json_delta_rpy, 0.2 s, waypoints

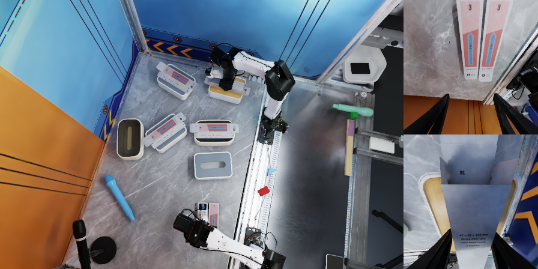R 251 -461 82, -2 -3 -100, -10 -100 3, 62. L 234 278 138, -4 15 -99, -99 -16 2, 76. Camera 250 190 1299, 6 -28 -96, -98 -20 0

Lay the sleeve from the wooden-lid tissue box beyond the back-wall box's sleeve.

{"right": {"position": {"x": -2.6, "y": -0.8, "z": 0.0}, "rotation": {"roll": -1.7, "pitch": -0.1, "yaw": -0.6}, "grip": 0.64}, "left": {"position": {"x": 0.1, "y": 0.5, "z": -0.4}, "rotation": {"roll": 0.1, "pitch": -0.3, "yaw": 0.5}, "grip": 0.82}}
